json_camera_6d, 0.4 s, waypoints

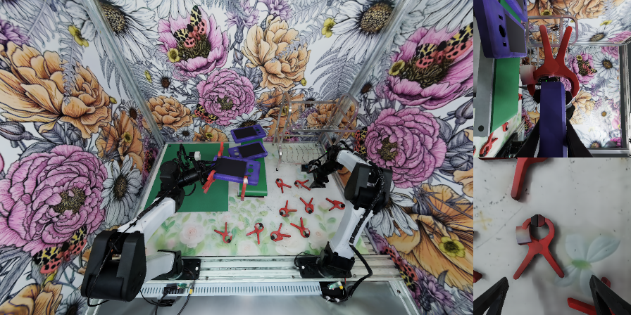R 417 124 880, -33 54 77, 13 -78 61, 92. L -83 33 654, 88 -37 31, 1 -64 -77, 22. Camera 796, 0 -65 -76
{"right": {"position": [0.417, 0.124, 0.880], "rotation": [-0.935, -0.298, -0.192, 0.125, -0.784, 0.608], "gripper": 0.092}, "left": {"position": [-0.083, 0.033, 0.654], "rotation": [-0.483, -0.672, 0.561, 0.005, -0.643, -0.766], "gripper": 0.022}}

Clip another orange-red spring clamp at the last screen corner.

{"right": {"position": [0.417, 0.135, 0.875], "rotation": [-0.931, -0.314, -0.185, 0.128, -0.756, 0.642], "gripper": 0.092}, "left": {"position": [-0.083, 0.033, 0.654], "rotation": [-0.483, -0.673, 0.561, 0.005, -0.642, -0.767], "gripper": 0.000}}
